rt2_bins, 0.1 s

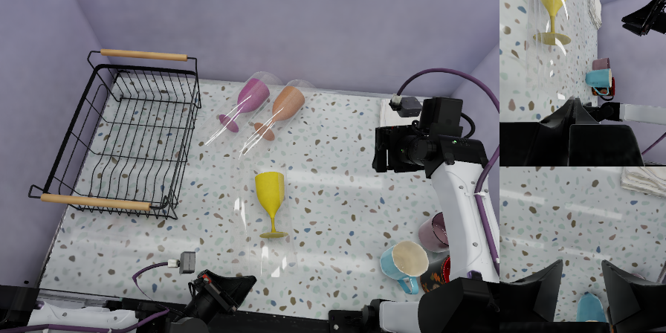R 358 -338 181, 54 5 -84, 10 -100 0, 56. L 94 -9 118, 76 -60 -24, -2 -39 92, 1. Camera 5 -14 867, 44 1 -90, 1 -100 0

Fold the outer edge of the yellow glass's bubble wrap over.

0 128 128 128 128 128 128 91 128 128 128 128 128 128 255
